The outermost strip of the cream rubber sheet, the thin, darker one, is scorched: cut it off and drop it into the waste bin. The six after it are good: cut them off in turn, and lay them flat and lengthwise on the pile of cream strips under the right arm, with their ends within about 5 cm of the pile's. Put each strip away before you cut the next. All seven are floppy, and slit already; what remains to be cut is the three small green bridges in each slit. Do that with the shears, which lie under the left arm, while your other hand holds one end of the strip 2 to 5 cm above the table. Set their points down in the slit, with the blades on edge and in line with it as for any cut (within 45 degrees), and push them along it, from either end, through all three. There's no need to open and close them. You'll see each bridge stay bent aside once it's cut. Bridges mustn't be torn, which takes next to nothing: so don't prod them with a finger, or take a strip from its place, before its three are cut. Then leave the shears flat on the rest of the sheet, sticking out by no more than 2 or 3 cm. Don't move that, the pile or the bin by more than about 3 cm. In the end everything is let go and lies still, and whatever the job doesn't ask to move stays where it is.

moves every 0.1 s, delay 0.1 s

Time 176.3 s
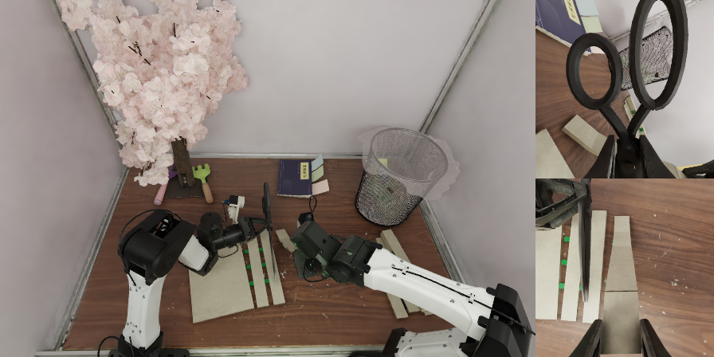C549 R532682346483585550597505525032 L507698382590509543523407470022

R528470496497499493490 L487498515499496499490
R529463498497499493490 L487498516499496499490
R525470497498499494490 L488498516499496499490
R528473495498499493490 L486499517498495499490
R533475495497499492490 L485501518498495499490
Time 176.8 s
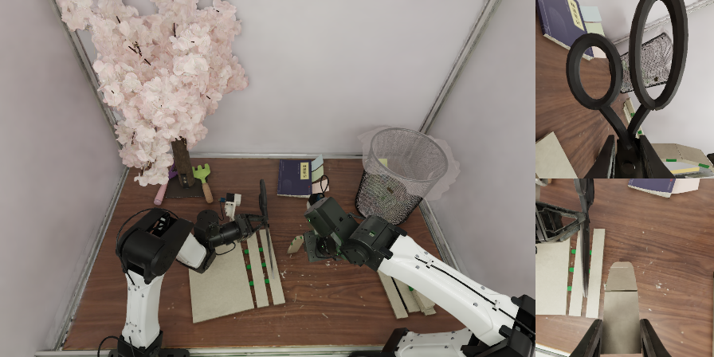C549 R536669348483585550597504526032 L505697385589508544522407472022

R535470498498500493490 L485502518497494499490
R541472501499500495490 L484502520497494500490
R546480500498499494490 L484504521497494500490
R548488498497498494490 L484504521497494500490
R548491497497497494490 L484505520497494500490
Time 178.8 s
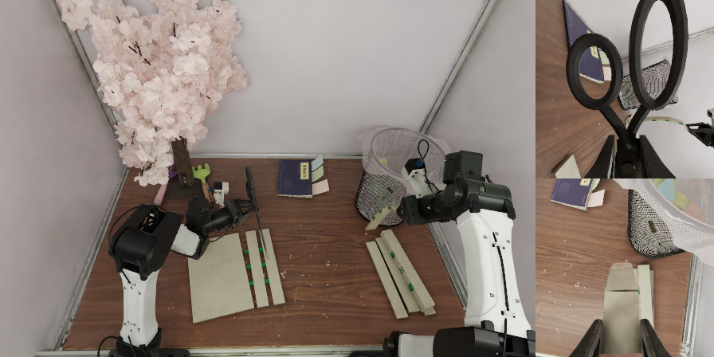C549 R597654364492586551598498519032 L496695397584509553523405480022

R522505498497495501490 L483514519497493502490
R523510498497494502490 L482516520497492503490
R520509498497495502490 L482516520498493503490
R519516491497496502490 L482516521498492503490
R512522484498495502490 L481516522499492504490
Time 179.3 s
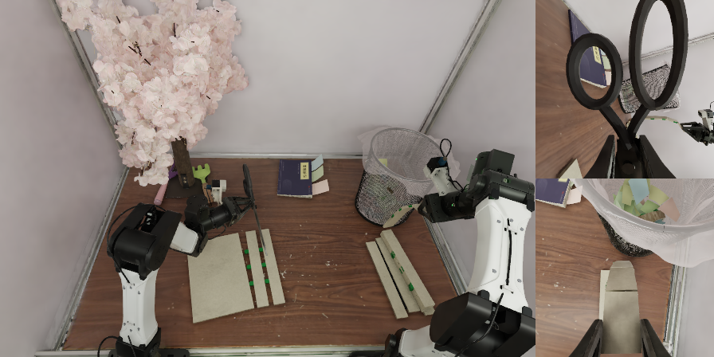C549 R610657366493587549598497519032 L494694400583509555523405481022

R507527472499495502490 L482517521499492504490
R505530462498497502490 L482517521499492504490
R499520465500496501490 L483518519499493504490
R497517465501496501490 L484518517499493504490
R498521464500496501490 L484517516499494504490
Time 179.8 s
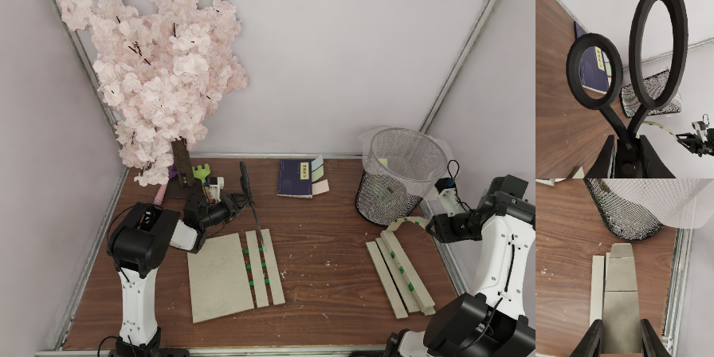C549 R615666356492587549598498520032 L492695403581510558526405480022

R498525463499496502490 L485517516499494504490
R497529464498496502490 L485516516500494504490
R496531467499495503490 L486516516500494504490
R494530470499495503490 L486516515500494504490
R493533472500496503490 L487516514500494505490
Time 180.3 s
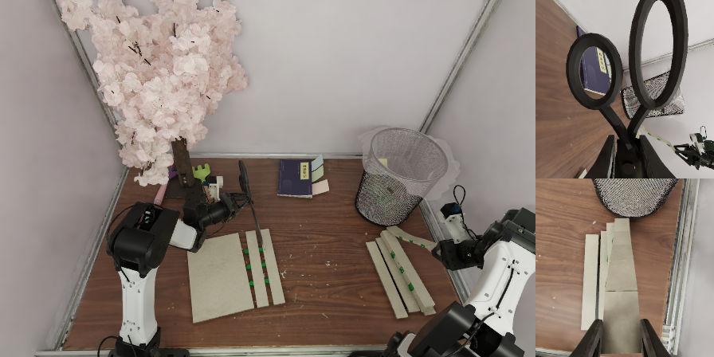C549 R619676345493587548598498519032 L492695404580511558527406480022

R492535475500495503490 L487516514501495505490
R491535477500496503490 L488515513501495505490
R491536479500496503490 L489514513502495505490
R491536481501496503490 L489514512502495505490
R491535483501496503490 L490514512502496504490
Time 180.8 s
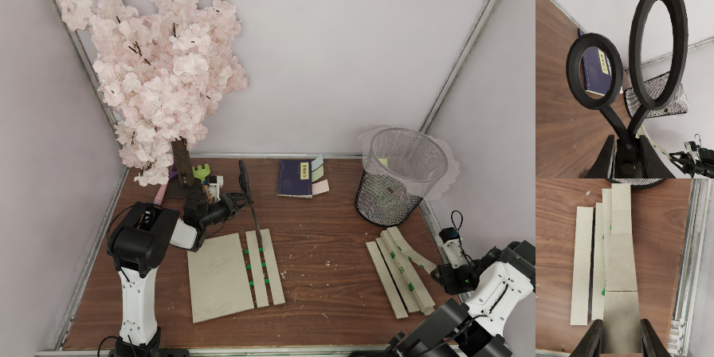C549 R621692336492588547598498520032 L491695404580512559530407477022

R490524488501496503490 L490514511501496504490
R489520491501496503490 L491514511501496504490
R488519492500497504490 L491514511501496504490
R487522490500498505490 L491514511501496503490
R486520490499499506490 L491514511500496503490
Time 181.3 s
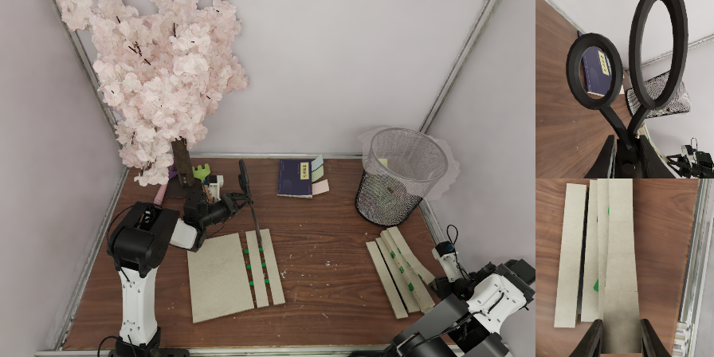C549 R622700333494587549597494522032 L491695404580512559532409475022

R486518491499499506490 L491514511500496503490
R486516492499498507490 L492512509500496503490
R485516492499499507490 L493507506501497502490
R485515492498499507490 L495502504
R484515491498499507490 L498500502
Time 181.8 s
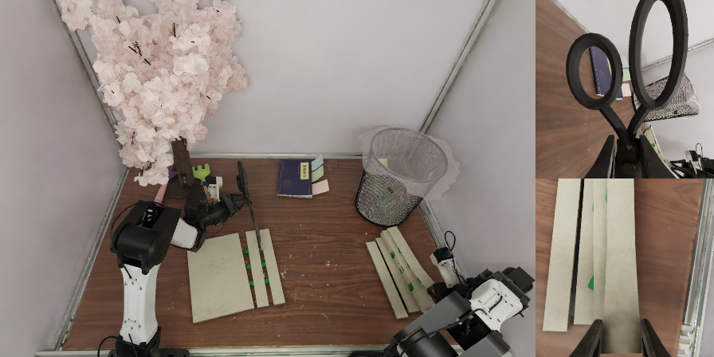C549 R622704332495587549597493522032 L489699407577514562535410476022

R484513491498499508490 L501498500
R484512491498499508490 L502498499
R483509492498499508490 L502498499
R482508492498499508490 L502499499
R482507492498500508490 L502498499
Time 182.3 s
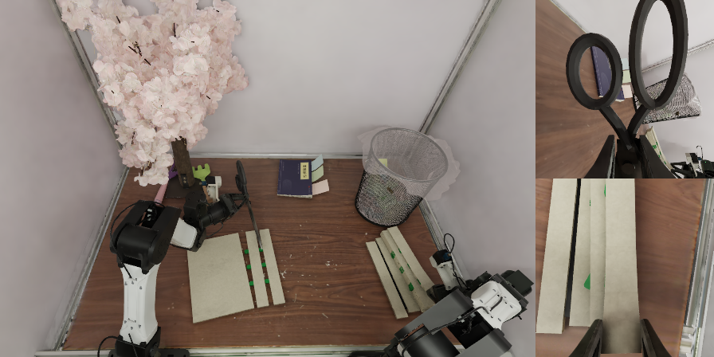C549 R623706332495587550597493523032 L489699407577514562536410476022

R481507492498500508490 L501498499
R483506493498500507490 L501498499
R486503495498499506490 L501498499
R491501496498499504490 L501499499
R495500498 L501499499
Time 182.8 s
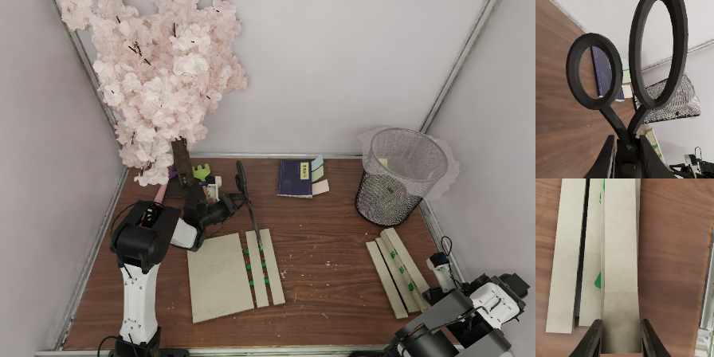C549 R620707331490587549597499523032 L489699407577514562536410476022

R498499499
hold
hold
hold
R502499501
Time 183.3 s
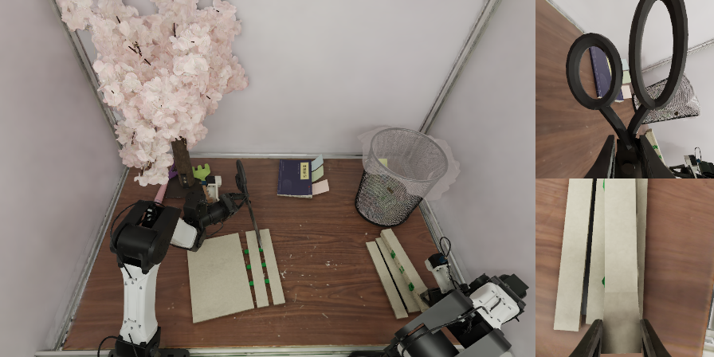C549 R619708330488587548597500523032 L489699407577513562535410475022

R502499501
R502499501
R502499501
R502499500
R502499500
R502499500501501499514
R502499501500501499507
R502499501500501499506
hold
R502500500
R502500500
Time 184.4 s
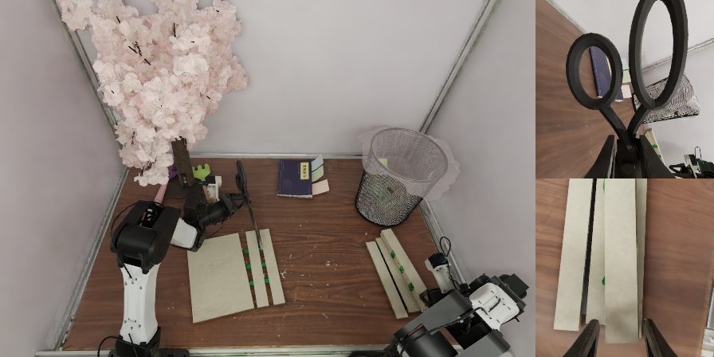C549 R619707330489587548597500523039 L489699407577513562535410475022

R502500500
hold
hold
hold
hold
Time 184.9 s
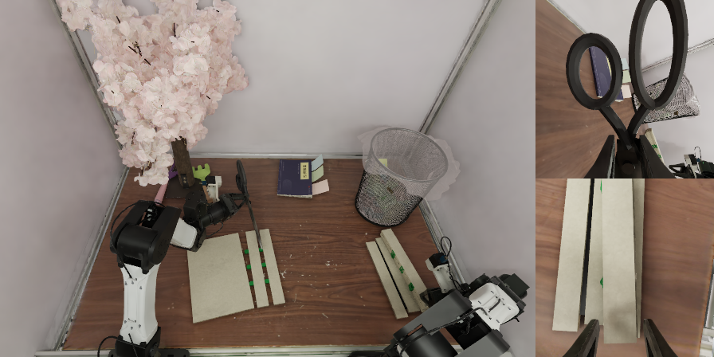C549 R619707330490587548597499522039 L489699407577513562535410475022

hold
R498496503501499500500
R497491507
R486483516503500501500
R476477523504500502500
R465480524505501504500
R461485522504503505500
R461490519504505506500
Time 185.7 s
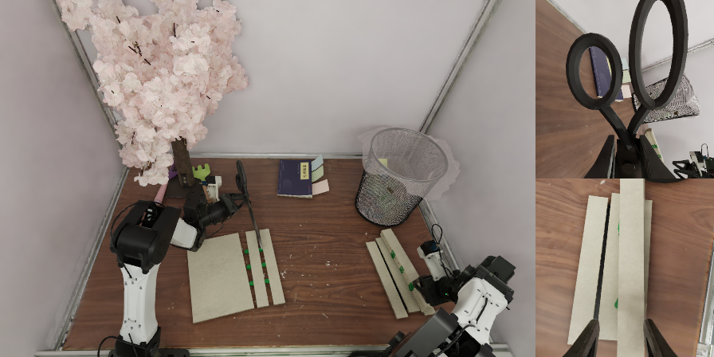C549 R612700338490584553596495526039 L489699407577513562535410475022

R458499515503506507500
R459504513502507507500
R461506513502507506500
R463506512503508505500
R465507510504509504500
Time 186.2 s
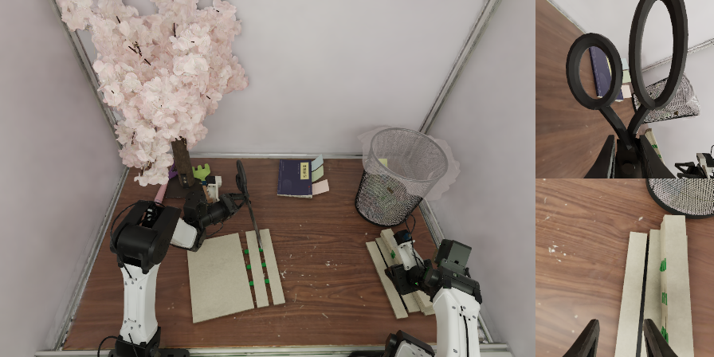C549 R593697344484581557596499528039 L489699407577513562535410475022

R469507509505510503500
R470507509505510503500
R470506511505510502500
R475505511505510502500
R474504510506511502500
